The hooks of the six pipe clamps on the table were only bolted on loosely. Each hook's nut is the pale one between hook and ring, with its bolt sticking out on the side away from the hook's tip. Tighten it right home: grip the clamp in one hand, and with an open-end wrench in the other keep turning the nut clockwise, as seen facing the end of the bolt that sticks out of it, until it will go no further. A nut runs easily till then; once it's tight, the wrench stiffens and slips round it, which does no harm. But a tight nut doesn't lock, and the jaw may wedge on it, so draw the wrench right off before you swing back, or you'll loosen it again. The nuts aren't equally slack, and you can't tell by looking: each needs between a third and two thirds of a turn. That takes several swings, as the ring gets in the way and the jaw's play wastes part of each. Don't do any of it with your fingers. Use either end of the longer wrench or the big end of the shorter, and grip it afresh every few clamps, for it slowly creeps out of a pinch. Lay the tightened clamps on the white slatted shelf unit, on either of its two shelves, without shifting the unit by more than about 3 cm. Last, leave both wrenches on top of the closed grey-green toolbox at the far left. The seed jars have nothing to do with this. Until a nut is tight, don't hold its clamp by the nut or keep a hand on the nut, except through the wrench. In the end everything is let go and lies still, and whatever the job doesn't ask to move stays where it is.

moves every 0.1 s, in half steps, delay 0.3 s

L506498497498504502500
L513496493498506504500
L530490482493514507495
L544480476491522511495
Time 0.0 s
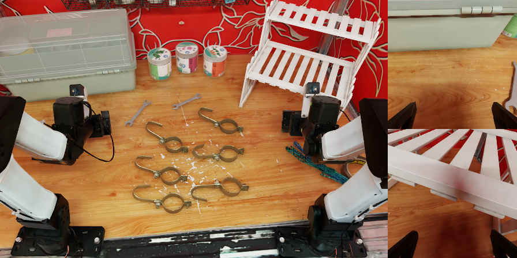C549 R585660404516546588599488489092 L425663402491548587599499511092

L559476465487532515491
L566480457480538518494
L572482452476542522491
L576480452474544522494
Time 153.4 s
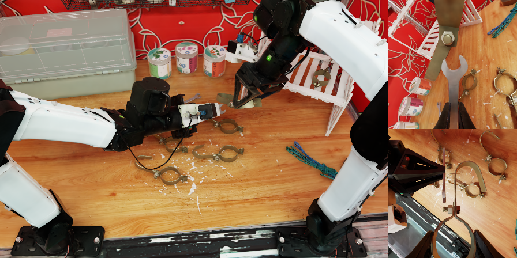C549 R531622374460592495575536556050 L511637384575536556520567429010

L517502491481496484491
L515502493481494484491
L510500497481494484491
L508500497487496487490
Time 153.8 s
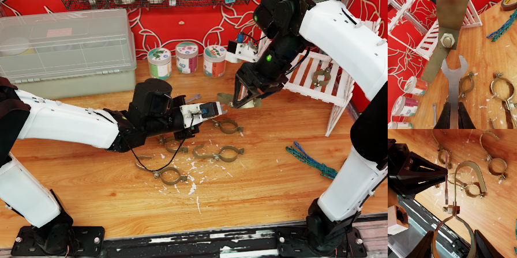C549 R531622374460592495575536556050 L512638383576536555524562425010

L506500498493498491490
L504500500496500496490
hold
hold
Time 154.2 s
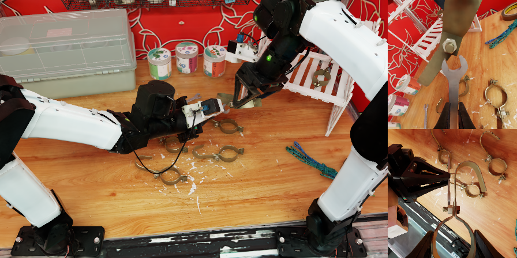C549 R531621374460592495575536556050 L514638382577535554530554422010

hold
hold
L504494498504502502490
L508486497508504505490
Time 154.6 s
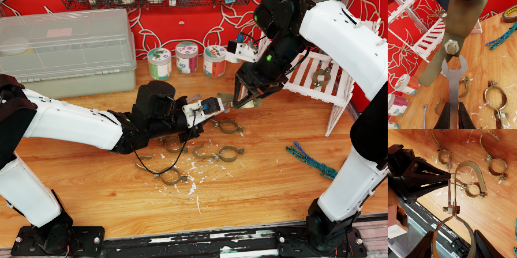C549 R531621374460592495575536556050 L514638382577535554531553421010

L508486497508504505490
L504492496505504506490
L500496498498500502490
L496502498492498499490
L496504498486496497490
L496504498484494495490
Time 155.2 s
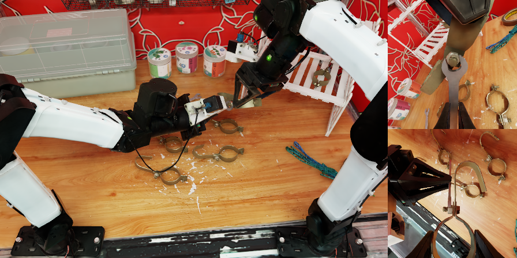C549 R531621375460592495575536556050 L516636382578533554530555422010

L496504498494498502490
L496502498507502509490
L494502498515506513490
L494504500523508518490
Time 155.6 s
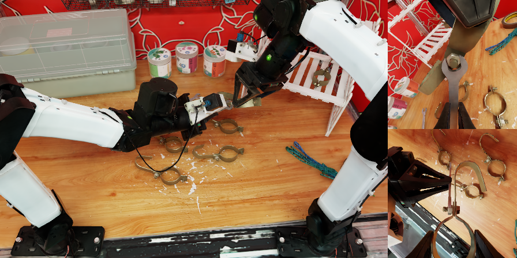C549 R530621375460591496575536556050 L516636382578533553533551420010

L494502498511504511490
L496500498498498502490
L496502498488494495490
L496502498483492493490
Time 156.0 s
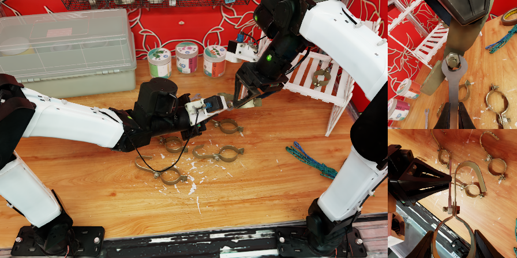C549 R531621374460592495575536556050 L516636382578533553529556422010

L496500498492496497490
L496498500503500506490
L496498500505502506490
L496498500505502506490
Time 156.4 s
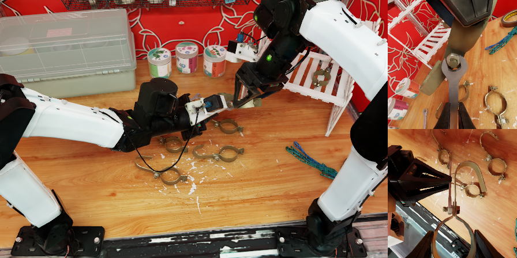C549 R531621374460592495575536556050 L516636382578533553531553421010

L496502498503500506490
L494502498502500506490
L494502498
L494502498
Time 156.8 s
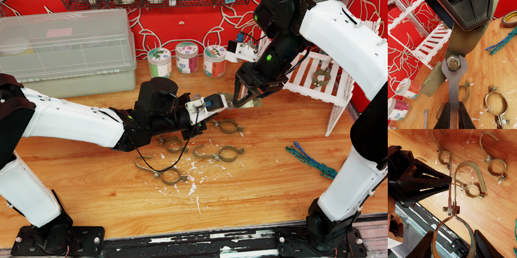C549 R531621375460592495575536556050 L516635382578533553531553421010

L494502498
L496500498
L496500498
hold
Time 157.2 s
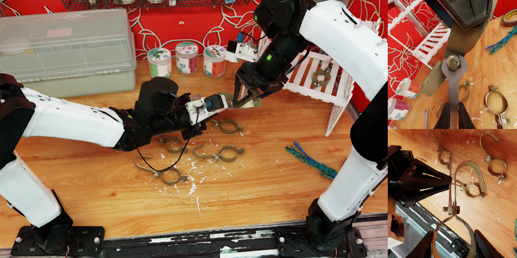C549 R531621375460592495575536556050 L516635382578534553530554421010

L500496498
L500496498
L502496498
L502496498
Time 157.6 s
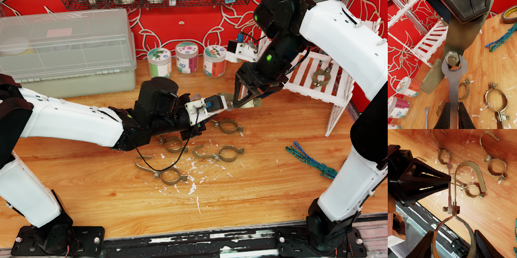C549 R531621374460592495575536556050 L516636382577535553530554422010

L504496496497498494490
L506494495491496491490
L509492493487494489490
L511490491483494487491
L508488495491498491491
L504490500498500496491
